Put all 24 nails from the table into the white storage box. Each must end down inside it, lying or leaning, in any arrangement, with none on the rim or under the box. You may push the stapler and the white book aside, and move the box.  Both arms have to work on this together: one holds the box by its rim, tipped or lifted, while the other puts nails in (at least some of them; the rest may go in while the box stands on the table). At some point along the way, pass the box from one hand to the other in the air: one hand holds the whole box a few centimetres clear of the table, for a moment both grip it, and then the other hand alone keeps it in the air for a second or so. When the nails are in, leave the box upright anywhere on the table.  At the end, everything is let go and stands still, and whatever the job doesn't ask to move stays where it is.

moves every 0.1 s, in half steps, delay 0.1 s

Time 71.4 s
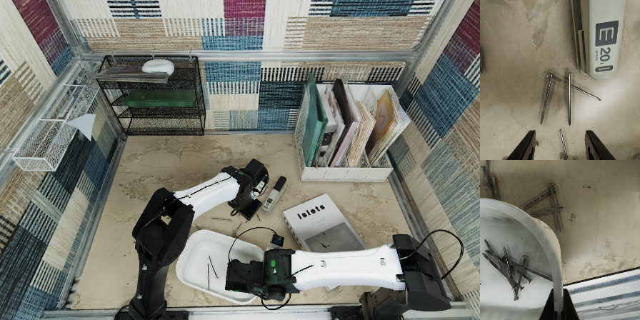C552 R517700301496596528594513468004 L508711360514598517574501433047

L512518516501504494500
L511518514
L510518515
L508516514
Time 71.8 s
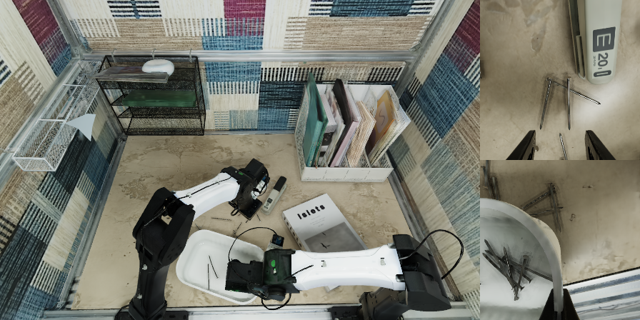C552 R517700301496596528594513468004 L509712361515597517573500432047

L507508509
L508500507
L505496503
L502496503
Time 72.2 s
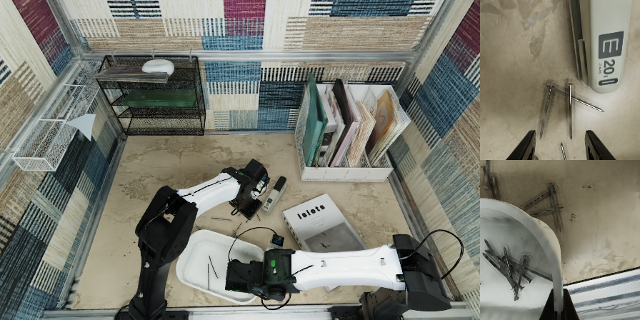C552 R517700301496596528594513468004 L509714362517597516573499431047

L501496502
hold
hold
hold
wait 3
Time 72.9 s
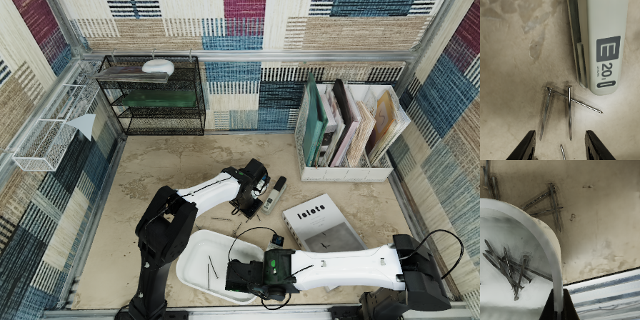C552 R517700301496596528594513468004 L510714363517597517572499431047

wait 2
L497518500500508500500
L494538502500514500500
L496546501500514500500
L493552498498510501500
